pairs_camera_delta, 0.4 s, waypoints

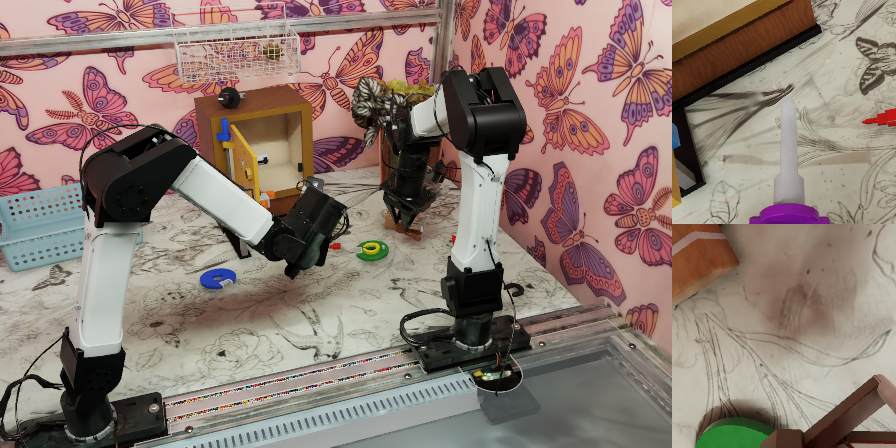R 140 -5 1279, -5 72 69, 72 50 -47, 21. L -71 23 1143, -9 -11 99, 96 24 12, 28. Camera 715, 0 -86 -51

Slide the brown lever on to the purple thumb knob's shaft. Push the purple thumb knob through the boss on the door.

R: position x=-40 y=-25 z=-19 rotation rx=+5.0 ry=-13.6 rz=+7.5 grip=-21 | L: position x=-32 y=-41 z=-55 rotation rx=+4.3 ry=-6.3 rz=+13.3 grip=-28
